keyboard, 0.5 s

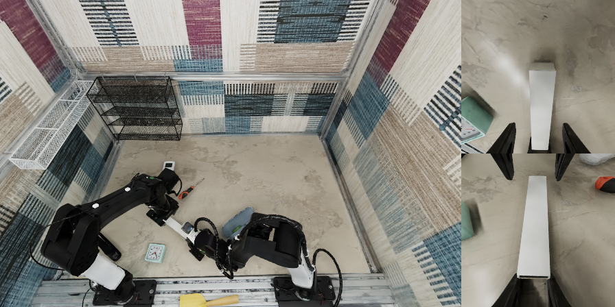R -167 877 290, -70 54 47, 56 0 83, 27. L -258 825 350, 0 100 -2, 56 1 83, 49. Camera 890, -1 77 64, 100 1 0

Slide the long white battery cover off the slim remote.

R> d1 f1 x17 L> a1 f6 w3 x36
